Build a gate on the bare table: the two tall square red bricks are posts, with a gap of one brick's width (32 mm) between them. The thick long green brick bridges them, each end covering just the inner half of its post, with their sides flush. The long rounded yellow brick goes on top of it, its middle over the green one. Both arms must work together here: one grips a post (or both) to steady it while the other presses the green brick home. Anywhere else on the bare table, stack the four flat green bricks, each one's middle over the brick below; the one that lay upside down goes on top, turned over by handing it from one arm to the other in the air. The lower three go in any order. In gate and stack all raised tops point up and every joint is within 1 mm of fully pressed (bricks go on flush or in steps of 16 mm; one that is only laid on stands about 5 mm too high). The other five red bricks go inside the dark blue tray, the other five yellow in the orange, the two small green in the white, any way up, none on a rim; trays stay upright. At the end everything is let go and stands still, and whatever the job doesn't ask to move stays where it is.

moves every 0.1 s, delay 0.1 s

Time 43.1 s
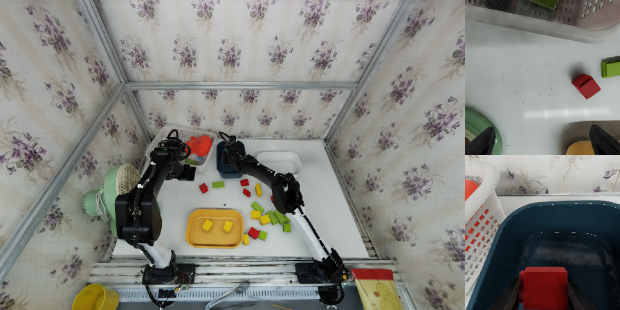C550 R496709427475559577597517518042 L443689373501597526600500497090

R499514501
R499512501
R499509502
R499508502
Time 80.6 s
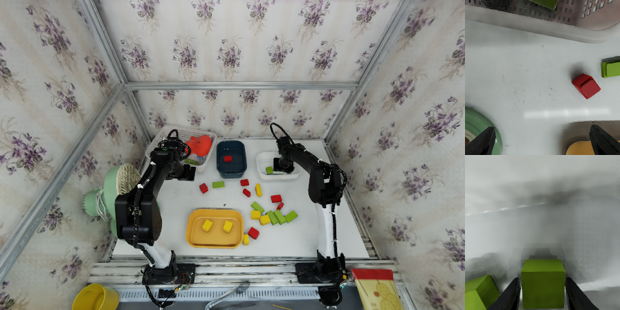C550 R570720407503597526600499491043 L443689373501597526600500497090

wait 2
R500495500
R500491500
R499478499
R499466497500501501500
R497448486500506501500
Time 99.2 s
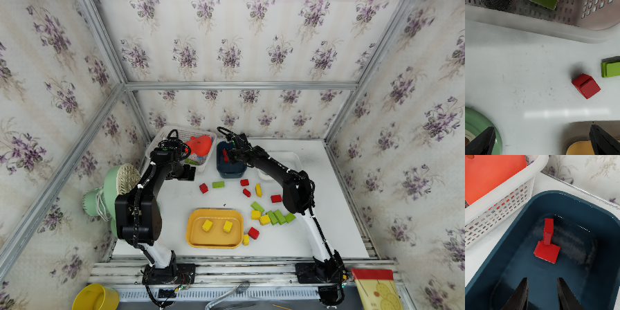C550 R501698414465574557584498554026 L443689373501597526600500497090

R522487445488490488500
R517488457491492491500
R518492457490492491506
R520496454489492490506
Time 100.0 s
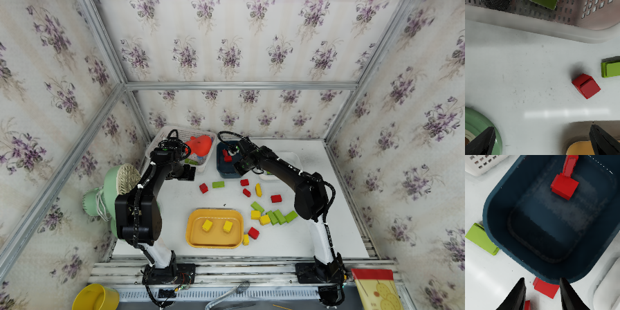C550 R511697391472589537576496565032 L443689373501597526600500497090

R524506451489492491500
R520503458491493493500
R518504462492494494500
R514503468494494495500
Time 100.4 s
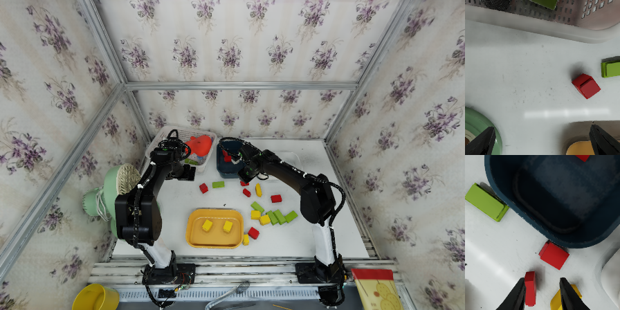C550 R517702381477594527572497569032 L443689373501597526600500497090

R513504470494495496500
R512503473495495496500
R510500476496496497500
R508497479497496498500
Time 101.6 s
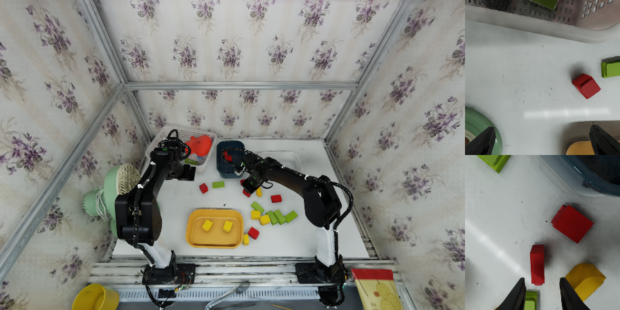C550 R522709371482597518569499572032 L443689373501597526600500497090

R502490490
R503490490
R503490490
R503491491
R502496493
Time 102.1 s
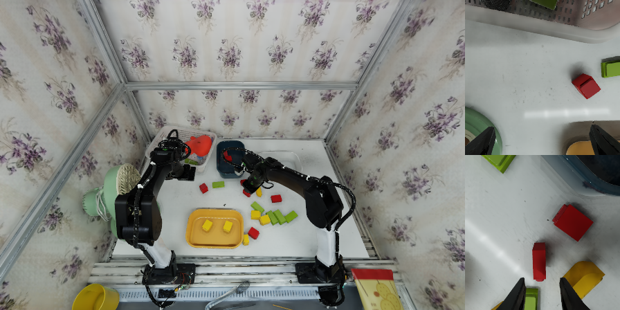C550 R522706370481596519568499573032 L443689373501597526600500497090

R502501494
R502504496
R502504498
R501503500
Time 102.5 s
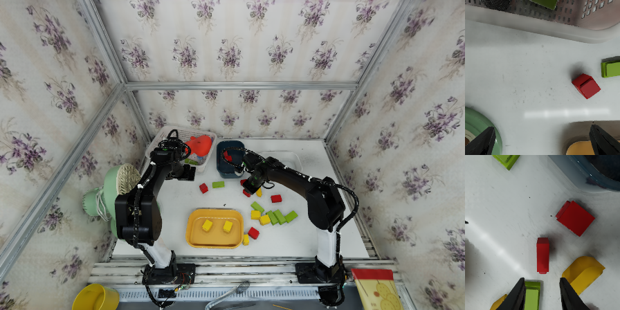C550 R523706368482597517567500574032 L443689373501597526600500497090

R500502501
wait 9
R499507502
R497513503
R496520504
R495523504
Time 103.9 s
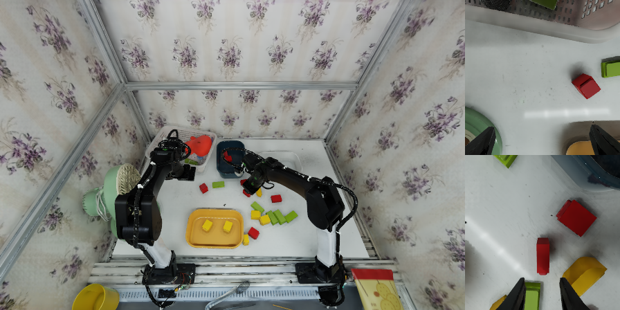C550 R522708369482597517567500574032 L443689373501597526600500497090

R496523503
R496519503
R496515503
R496512503
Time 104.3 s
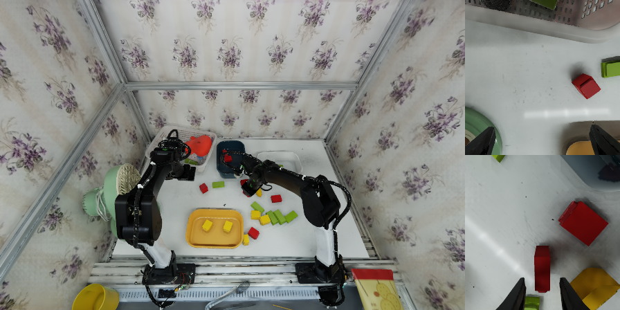C550 R521714370482597517567500574032 L443689373501597526600500497090

R496512502
R497513501
R497514500
R498513500
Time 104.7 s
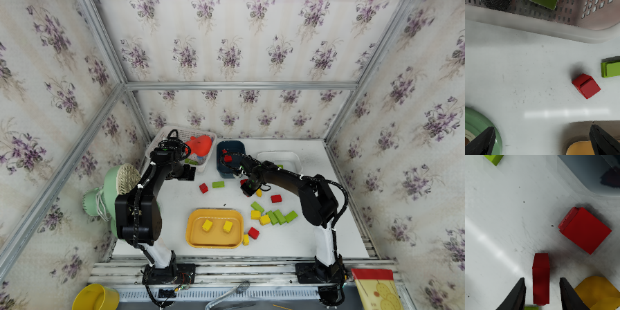C550 R521716371482597517567500574032 L443689373501597526600500497090

R498510499
R499508499
R499506499
R499506498
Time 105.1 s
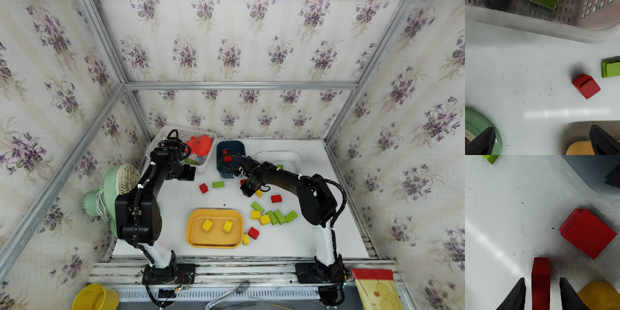C550 R520717371482597517567500574032 L443689373501597526600500497090

R499506498
R500506498
R500505498
R500503499
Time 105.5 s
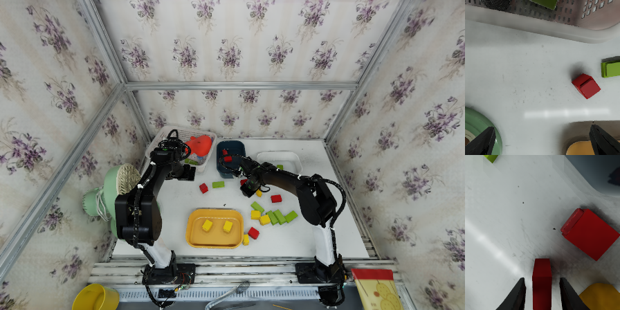C550 R520718370482597517567500574032 L443689373501597526600500497090

hold
hold
hold
hold
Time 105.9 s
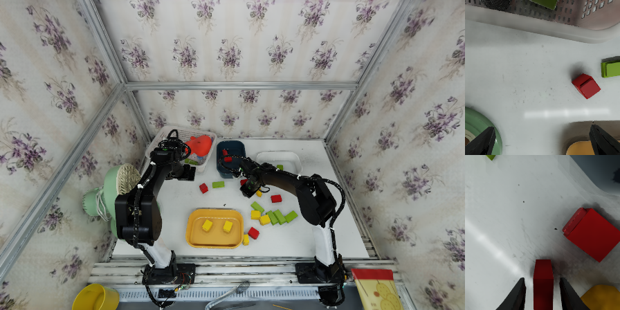C550 R520718371482597517567500574032 L443689373501597526600500497090

R500500500500501500468
R500500500500500500468
R500500500500500500486
R501500500500500500486
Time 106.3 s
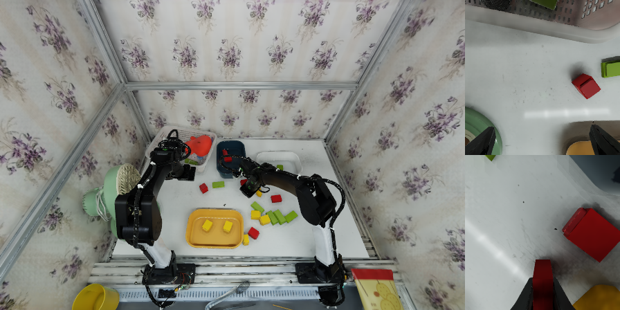C550 R520718370482597517567500574015 L443689373501597526600500497090

R501500500500500500486
R500495500
R500490500
R497474506503502502490
R495457513505503504490
R487439528510506508490
R482426540515509511490
R482433544516510512490
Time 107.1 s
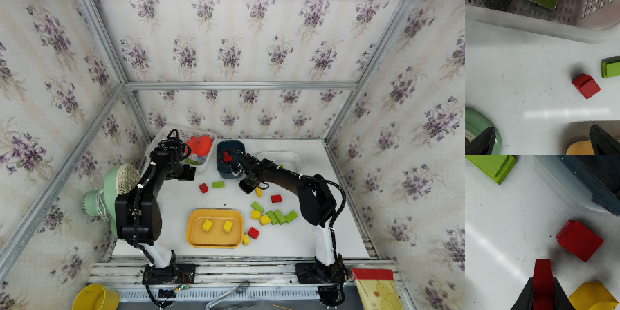C550 R516708376477594523570499571015 L443689373501597526600500497090

R484447542515510511490
R487462541513510509490
R491474534510508507490
R489485539510508507490
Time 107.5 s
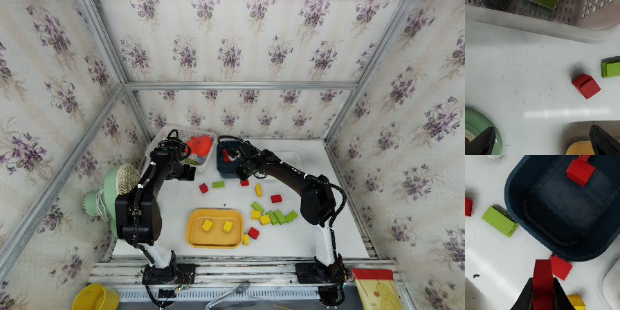C550 R509695387470588537575498566015 L443689373501597526600500497090

R487490544511508508490
R483490551513509509490
R486487544512508509490
R487486542512507509490
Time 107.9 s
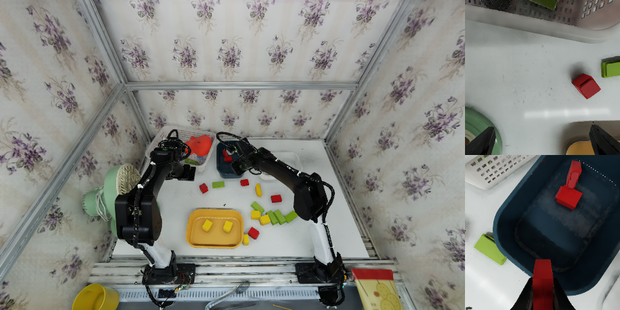C550 R505698397467584543579499562015 L443689373501597526600500497090

R488484539511506509490
R488485539511506508490
R491487535510506507490
R493488530509505506490
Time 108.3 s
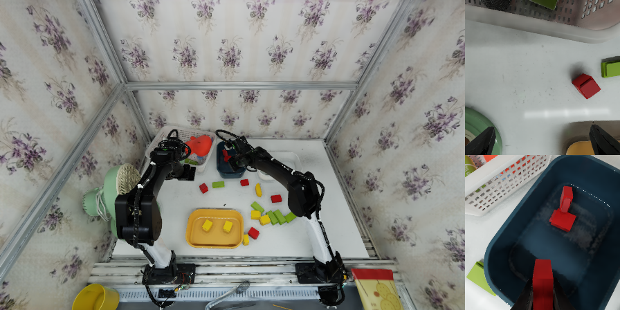C550 R501698405464579550581500559015 L443689373501597526600500497090

R495486527509505506490
R497484523508504505490
R498484521508504505490
R498484521507504505490
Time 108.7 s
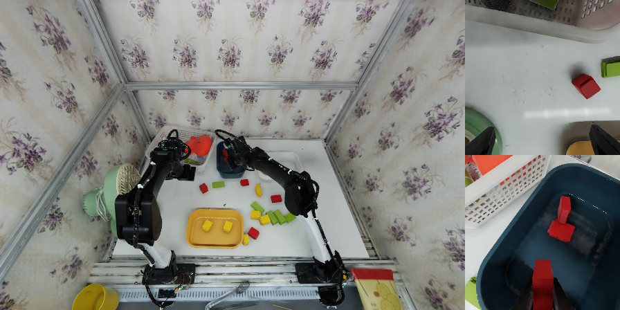C550 R499699408463577552582501557015 L443689373501597526600500497090

R498485522507504505490
R498487523507504504490
R498487522507504504490
R499486519507503504490
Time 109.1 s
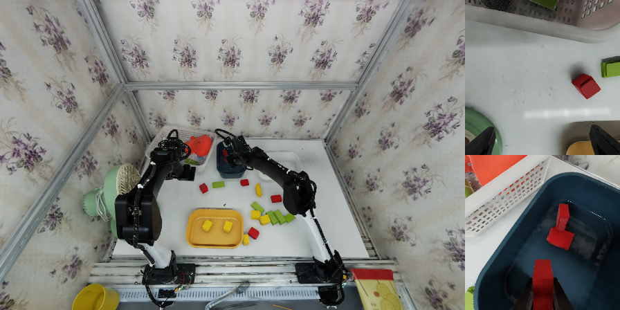C550 R498699411462575554583501556015 L443689373501597526600500497090

R501485516506503503490
R502484514506503503490
R502484513506503503490
R502485513505503502490
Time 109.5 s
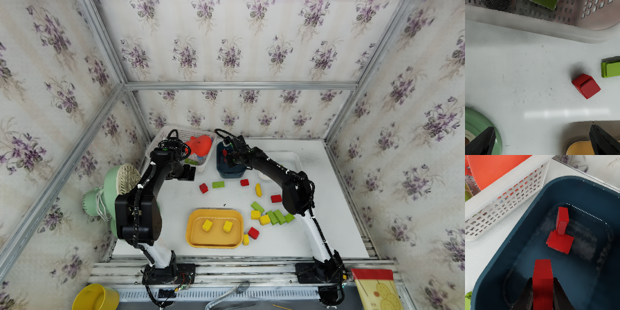C550 R497699412462574555583501556015 L443689373501597526600500497090

R503486513505503502490
R503487511504502502490
R503492507503502501490
R501495503
